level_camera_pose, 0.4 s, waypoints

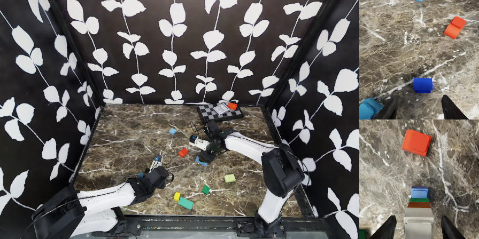R 136 825 439, -29 95 14, 49 2 87, 60. L -90 834 347, 15 72 68, 98 1 -21, 58. Camera 898, 1 77 64, 100 -1 0
R534706360471595514549502587060 L477709337515572568598501479058

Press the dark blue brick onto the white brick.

R543694351473596500517505598061 L477709337514572568598501479058
